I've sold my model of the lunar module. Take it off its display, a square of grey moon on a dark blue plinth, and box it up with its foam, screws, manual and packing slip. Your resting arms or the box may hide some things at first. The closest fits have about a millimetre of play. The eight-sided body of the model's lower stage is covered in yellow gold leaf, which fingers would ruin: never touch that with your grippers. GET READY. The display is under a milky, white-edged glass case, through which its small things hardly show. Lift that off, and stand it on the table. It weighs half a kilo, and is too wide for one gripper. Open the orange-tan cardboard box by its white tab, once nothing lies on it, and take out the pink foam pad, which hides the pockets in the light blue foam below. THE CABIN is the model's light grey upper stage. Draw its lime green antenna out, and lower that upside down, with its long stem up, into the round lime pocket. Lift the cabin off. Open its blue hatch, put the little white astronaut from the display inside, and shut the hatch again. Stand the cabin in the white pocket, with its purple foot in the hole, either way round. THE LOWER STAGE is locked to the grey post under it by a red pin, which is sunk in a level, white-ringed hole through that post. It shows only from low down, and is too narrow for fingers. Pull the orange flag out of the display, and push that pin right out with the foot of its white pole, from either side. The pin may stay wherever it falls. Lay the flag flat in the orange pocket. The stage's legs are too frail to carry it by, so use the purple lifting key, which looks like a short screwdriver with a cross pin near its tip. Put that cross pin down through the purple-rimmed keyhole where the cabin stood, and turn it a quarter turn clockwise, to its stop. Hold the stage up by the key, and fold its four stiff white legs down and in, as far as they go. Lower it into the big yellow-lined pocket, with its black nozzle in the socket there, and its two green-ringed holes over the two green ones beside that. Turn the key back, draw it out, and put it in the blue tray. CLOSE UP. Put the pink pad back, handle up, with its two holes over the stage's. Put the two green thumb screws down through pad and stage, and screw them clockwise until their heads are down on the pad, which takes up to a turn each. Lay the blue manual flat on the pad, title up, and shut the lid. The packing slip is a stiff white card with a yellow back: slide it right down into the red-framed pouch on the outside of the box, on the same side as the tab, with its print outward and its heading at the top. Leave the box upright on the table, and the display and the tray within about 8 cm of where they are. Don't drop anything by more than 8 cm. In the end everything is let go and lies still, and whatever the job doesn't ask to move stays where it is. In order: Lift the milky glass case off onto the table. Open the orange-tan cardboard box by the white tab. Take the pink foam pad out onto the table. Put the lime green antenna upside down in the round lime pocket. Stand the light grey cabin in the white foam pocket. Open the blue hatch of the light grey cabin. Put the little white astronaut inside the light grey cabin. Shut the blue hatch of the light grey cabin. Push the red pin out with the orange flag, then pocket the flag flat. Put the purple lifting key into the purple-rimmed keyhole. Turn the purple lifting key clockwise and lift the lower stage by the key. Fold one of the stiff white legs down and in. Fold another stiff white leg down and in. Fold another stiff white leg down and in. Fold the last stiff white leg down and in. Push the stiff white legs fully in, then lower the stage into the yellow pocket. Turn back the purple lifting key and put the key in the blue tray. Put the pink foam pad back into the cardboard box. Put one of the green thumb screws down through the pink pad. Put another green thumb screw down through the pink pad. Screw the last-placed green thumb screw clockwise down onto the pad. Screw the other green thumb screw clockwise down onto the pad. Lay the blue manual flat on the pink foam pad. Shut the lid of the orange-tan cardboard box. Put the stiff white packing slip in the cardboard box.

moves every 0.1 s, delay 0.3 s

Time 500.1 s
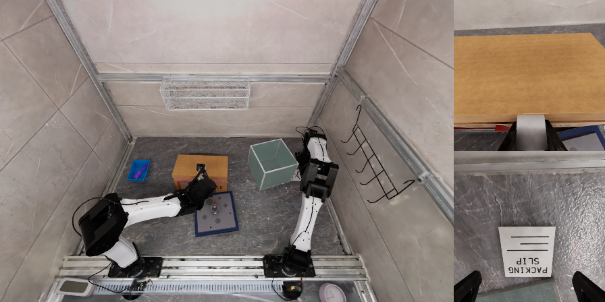C550 R605712401509600501497501400094 L475692372502555583600500498024

L498520493495500501500
L498520493495500501500
L498519493495500501526
L498519493495500501526
L496516493496499501515
L495509495
L497503497
L497501498
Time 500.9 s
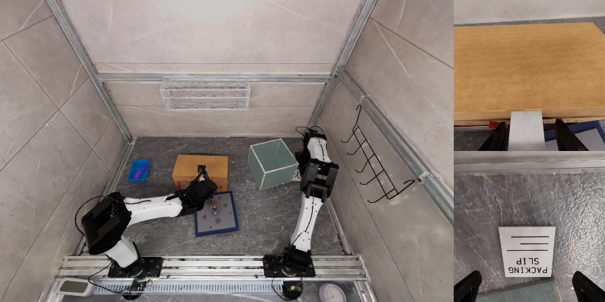C550 R605712401509600501497501400094 L476695371503558581600500496049

L497500499
L497500500
L497499500
L498499500
L498498501
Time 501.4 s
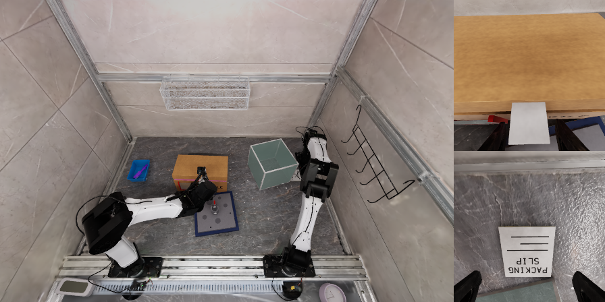C550 R605712401509600501497501400094 L476697370503560580600499497049

L498498501
L499498501
L499498501
hold
hold
hold
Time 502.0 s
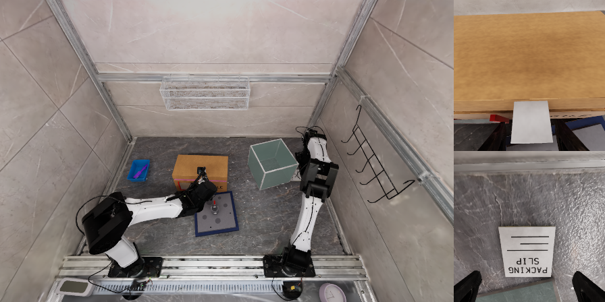C550 R605712401509600501497501400094 L475697370502560580600500497049

L500489499494501500500
L500480498487501500500
L502469499482501499500
L502463498480500497500
L497472496476500499495
L494484492471501501495
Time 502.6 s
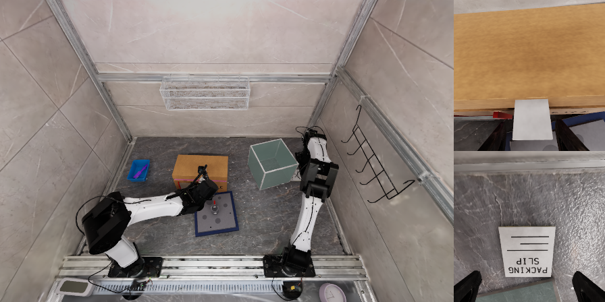C550 R605712401509600501497501400094 L476695370500564577600503497049

L494495493467501502494
L494506493464502503494
L494513490467502503494
L494513487472502502494
L496512485480502501494
